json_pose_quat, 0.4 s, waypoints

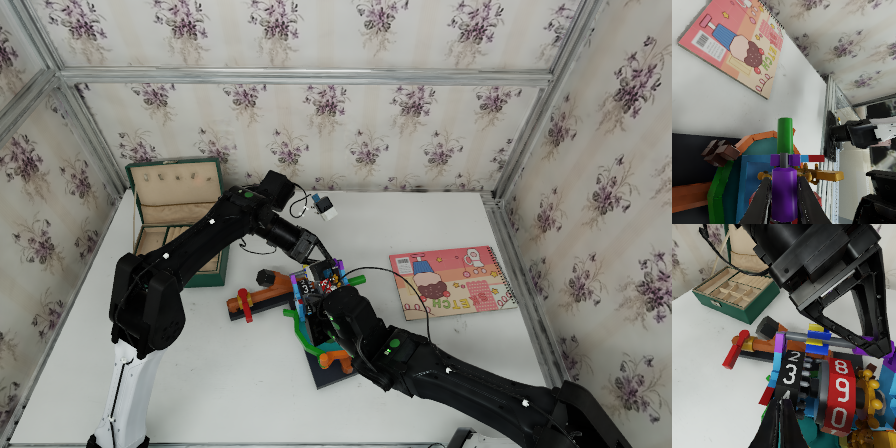R 273 -26 179, 71 53 -47, 54 -83 -11, 0. L 371 -58 174, -23 -82 -52, -67 -25 70, 17. Camera -113 -62 867, 65 -1 -76, 0 -100 2
{"right": {"position": [0.273, -0.026, 0.179], "rotation": [0.192, -0.830, -0.218, -0.476], "gripper": 0.000}, "left": {"position": [0.371, -0.058, 0.174], "rotation": [0.483, 0.787, -0.374, 0.083], "gripper": 0.017}}

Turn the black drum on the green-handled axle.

{"right": {"position": [0.286, -0.023, 0.175], "rotation": [0.197, -0.824, -0.213, -0.487]}, "left": {"position": [0.370, -0.059, 0.177], "rotation": [0.486, 0.785, -0.375, 0.083], "gripper": 0.000}}
